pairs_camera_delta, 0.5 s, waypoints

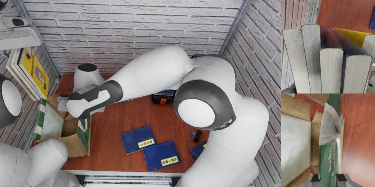R -287 100 764, -32 70 63, 92 7 38, 18. L -483 -147 630, 7 84 53, 96 -20 20, 57. Camera 891, 3 -63 -78

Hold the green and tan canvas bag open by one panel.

R: position x=-1 y=-2 z=+1 grip=+19 | L: grip=-41
